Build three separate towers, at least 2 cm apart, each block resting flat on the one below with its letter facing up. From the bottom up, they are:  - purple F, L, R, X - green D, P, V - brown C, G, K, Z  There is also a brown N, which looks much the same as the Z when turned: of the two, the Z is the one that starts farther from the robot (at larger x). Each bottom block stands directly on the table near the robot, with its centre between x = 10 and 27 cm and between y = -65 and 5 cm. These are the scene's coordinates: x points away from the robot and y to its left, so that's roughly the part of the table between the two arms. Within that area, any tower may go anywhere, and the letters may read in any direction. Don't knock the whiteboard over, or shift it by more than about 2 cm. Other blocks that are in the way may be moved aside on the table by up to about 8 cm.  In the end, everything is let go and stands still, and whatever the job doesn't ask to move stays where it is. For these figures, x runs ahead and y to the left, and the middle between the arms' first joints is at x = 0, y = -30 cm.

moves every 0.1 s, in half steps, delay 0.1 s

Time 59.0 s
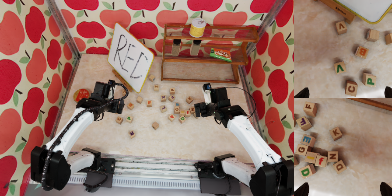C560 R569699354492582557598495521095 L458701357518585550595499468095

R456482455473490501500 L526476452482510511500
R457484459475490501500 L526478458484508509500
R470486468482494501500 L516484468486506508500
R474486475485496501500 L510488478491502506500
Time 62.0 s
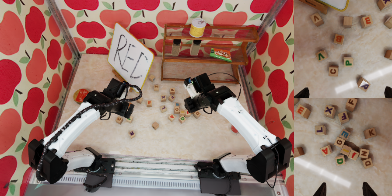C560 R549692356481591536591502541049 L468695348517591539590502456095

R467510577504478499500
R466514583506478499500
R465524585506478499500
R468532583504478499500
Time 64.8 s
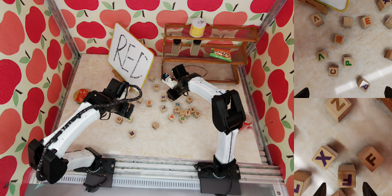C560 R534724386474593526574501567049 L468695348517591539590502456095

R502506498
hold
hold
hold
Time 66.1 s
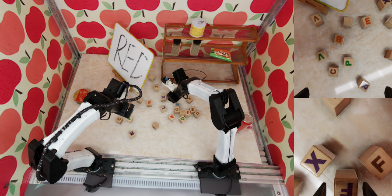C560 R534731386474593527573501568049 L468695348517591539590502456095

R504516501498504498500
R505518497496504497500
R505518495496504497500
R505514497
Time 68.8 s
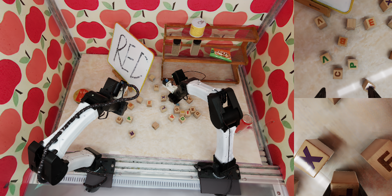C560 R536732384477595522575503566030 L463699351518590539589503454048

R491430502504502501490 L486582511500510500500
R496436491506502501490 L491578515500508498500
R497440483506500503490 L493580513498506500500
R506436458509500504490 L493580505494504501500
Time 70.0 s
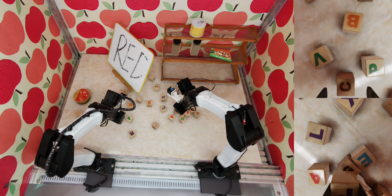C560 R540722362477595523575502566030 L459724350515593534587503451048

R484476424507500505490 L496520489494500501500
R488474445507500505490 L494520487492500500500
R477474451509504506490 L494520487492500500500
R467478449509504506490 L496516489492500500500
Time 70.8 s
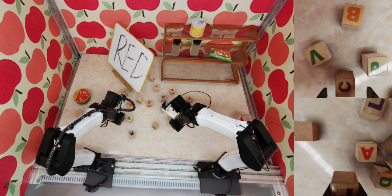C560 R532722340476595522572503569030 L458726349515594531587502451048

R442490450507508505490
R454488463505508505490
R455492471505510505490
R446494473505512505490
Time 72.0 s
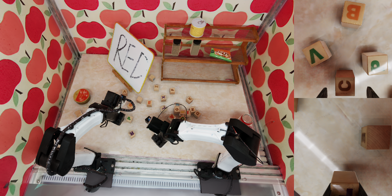C560 R511728324477595522573501568030 L458726349515594530587502451048

R480506506507504505490
R485504505505504505490
R489504504505502505490
R493508503506502503490
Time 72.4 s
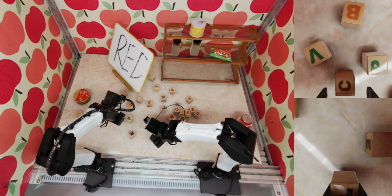C560 R510730324476594523574502567030 L458726349515594530587502451048

R495510503
R495506503
R493498503
R493492503503502505490
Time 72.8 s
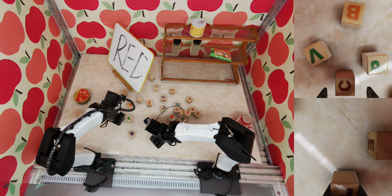C560 R510733324477594523574501567030 L458726349515594530587502451048

R493492503
R495492503
R496492501
R498492502
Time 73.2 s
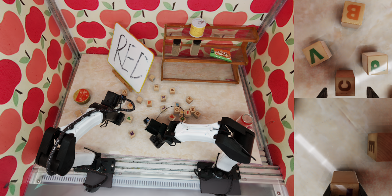C560 R509733324476594524574502567030 L458726349515594530587502451048

R498492502
R498494502
R498494502
R498494502
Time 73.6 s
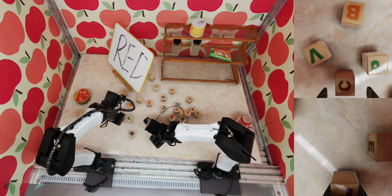C560 R509733324476594524575502567030 L458726349515594530587502451048

R500494502
R498494500
R498494500
R498494500
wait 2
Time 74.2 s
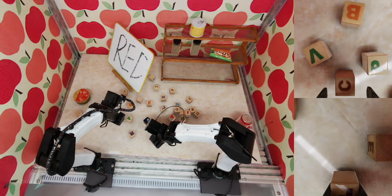C560 R509732324475594525574502567030 L458726349515594530587502451048

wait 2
R500502502 L504514509505500497500
R498504502 L507524516509498498500
R498506502502500500490 L509524518509498496500
R498506502 L509520518507500497500
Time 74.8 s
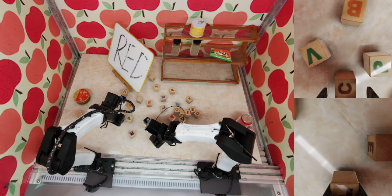C560 R509732324475594525574502567030 L458729348515594530587502451048

R500508502 L509514518509500498500
R500510500 L506514511507500497500
R502510500 L505516507
R500510500 L505510507
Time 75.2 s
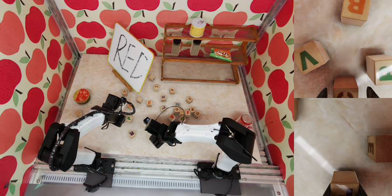C560 R509732325475593526574502567030 L458733349516594531587502451048

R500510500 L505508507502500498500
R502510500 L504508503500500500500
R502510498 L502510498
R502510498 L502508498
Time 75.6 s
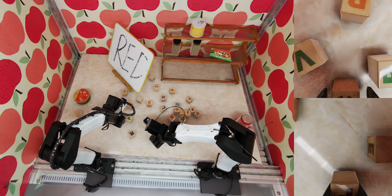C560 R509732325474593526574502567030 L458735349515594530587502451048

R502508498 L502504500
R502508500 L503500505
R502508498 L505498507
R502508498 L505498507
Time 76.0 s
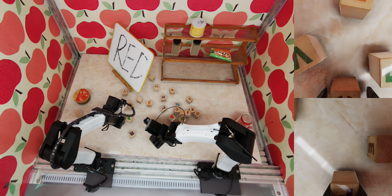C560 R509733325474593526574502567030 L458736348515594530587502451048

R502506498 L505498507
R502506498 L503498505
L504500503
hold
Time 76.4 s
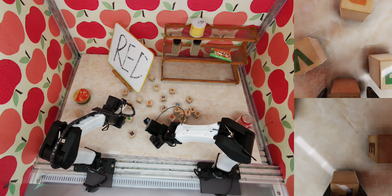C560 R509733325475593526574502567030 L458736349516594531587502451048

hold
hold
hold
R500500500498500498519 L498500500498498502468
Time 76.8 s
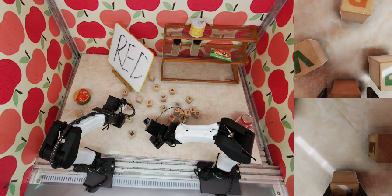C560 R509733324475593526574502567030 L458736349516594531587502451048

R500500500498500498519 L498500500498498502468
R500498500498500498514 L500500500498498500483
R498496502 L500498500498500500488
R498494502 L500498500498500500488
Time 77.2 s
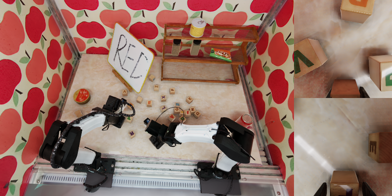C560 R509734324476594525574501567048 L458736349516594531587502451029

R496494501 L500498500498500502488
R507488497499500496500 L494492487493500503490
R518484491496500491500 L488486475487500506490
R524454490494502489500 L490456478489498506490
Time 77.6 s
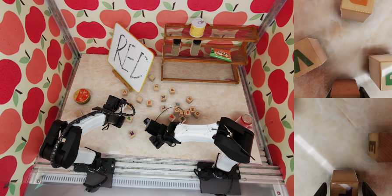C560 R510733324478594524574500567048 L458736348515595528587501451029

R524422490496504491500 L493428482491498502490
R529388499500512498500 L509414498502498500490
R538372505504520503500 L524416503507500497490
R557392509504522503500 L549444491504502499490
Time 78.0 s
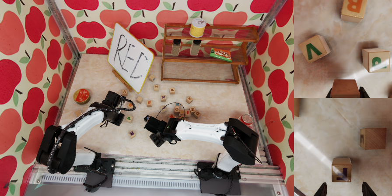C560 R511720324480595525577500564048 L459725348515595527587501451029

R571416512504520501500 L564460484504504499490
R579436515504518501500 L576468484504504499490
R580448517504516501500 L578474486504504499490
R580454517504516503500 L580480489504504499490
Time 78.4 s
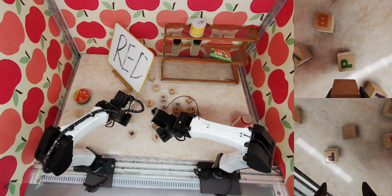C560 R520707326479594529582501557048 L472720344517595527584501445029

R584462518504514503500 L580486487504504499490
R567478511502508500500 L556488492
R568486507500506498500 L558488493505502497490
R572488508500506498500 L565488492507504497490
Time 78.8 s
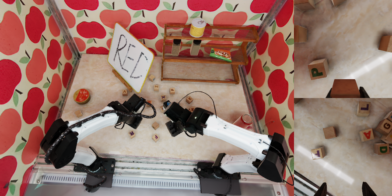C560 R530701330480592533587502549048 L483720340518595525581500441029

R586486510502510500500 L580490489507506497490
R564488504 L564490494507504497490
R563490500500504500500 L566490496507502495490
R569496503498502500500 L572490497507500495490
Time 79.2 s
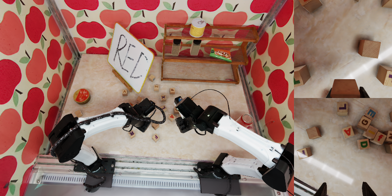C560 R540698332481591537591501542048 L493720337518595524577501437029

R586496506498506500500 L587490494507502495490
R563498500 L568490497507502495490
R558498497500498500500 L566492496507500495490
R561502500498498500500 L568494495507500495490
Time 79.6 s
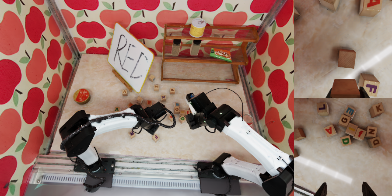C560 R552696335485591539593500536048 L504721334519595524575501434029

R579500503498504500500 L585496492505502495490
R557500499 L565496492505502495490
R552500496500496502500 L564496494505502495490
R557502499500496502500 L569496493505502497490
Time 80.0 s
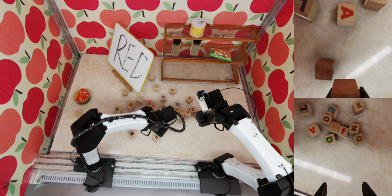C560 R563695337488591540596500530048 L515722331521595523573501432029

R575502504500502502500 L585500490505504497490
R549504499 L563500490505504497490
R537504499501492504500 L557502489504504499490
R535502499503492505500 L561504489504504499490
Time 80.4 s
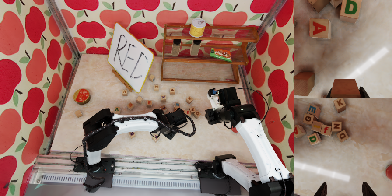C560 R574694339491591540597499524048 L526723328522595523570501429029

R548502503503498505500 L581506489504506499490
R544502502503498505500 L578512484504508499490
R530502502503494505500 L564516484504508501490
R520502504503492505500 L547514489504506501490
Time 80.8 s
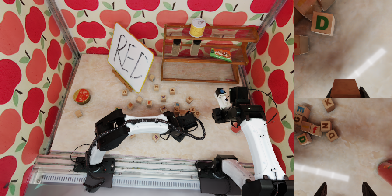C560 R584694340493591541598499518048 L539726325524595522567500426029

R507502503503492505500 L531508498
R504500503503492505500 L518512501
R501498504503492505500 L511516504504502499490
R501498504503494505500 L509520504
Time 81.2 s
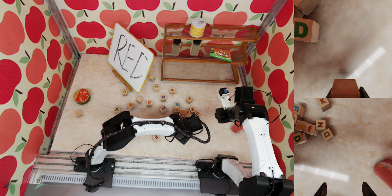C560 R586695340492591541598500519048 L542728324524595521566501425029

R499498504504494503500 L511520504
R497494504506494503500 L509520504
R497494504506496503500 L506524501
R497494504505496505500 L502526500
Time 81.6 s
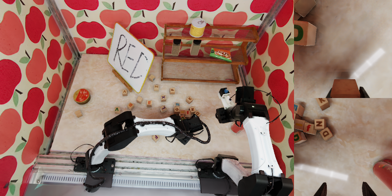C560 R587695340492591540598500519048 L543730325525594522566500425029

R495494503505496505500 L500528502
R495494503505496505500 L498524502
R493494503506496503500 L500518502
R495494503506496503500 L500512502
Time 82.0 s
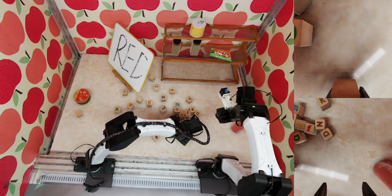C560 R587695340491591540598501520048 L543733324525594522566500425029

R497494504 L499510504
R499496504 L498510502
L498510502
L496510501
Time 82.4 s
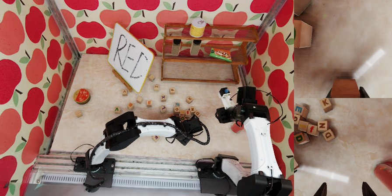C560 R586695341489590542598502521048 L544733325525594522566500425029

L498506502
hold
hold
hold
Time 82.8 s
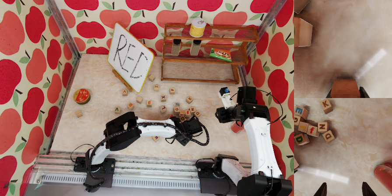C560 R586694341489590543598502521048 L543734325525594523566501425029

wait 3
L502506500
L506510501502502498490
L504514501
L500514500
L500510500500500500519
